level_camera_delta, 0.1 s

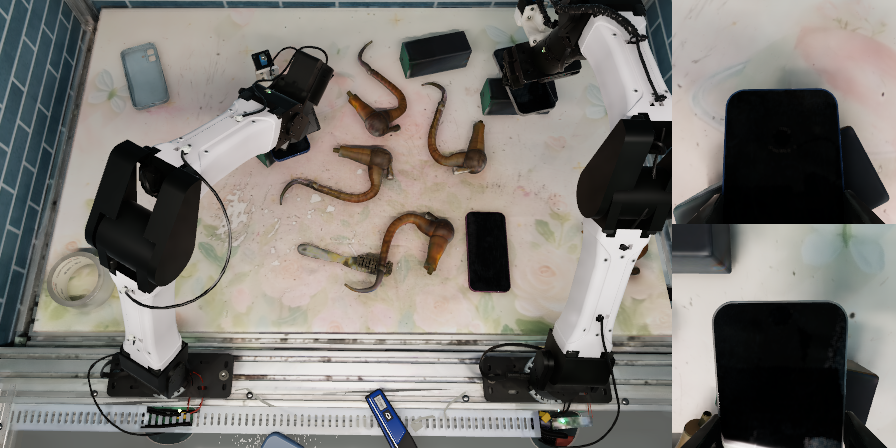R 333 747 551, -6 95 30, 97 -1 24, 71. L -114 777 479, -20 82 53, 93 0 36, 71. Camera 843, -1 94 34, 100 1 0

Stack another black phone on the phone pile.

R456463430497509501459 L500500500500500500460
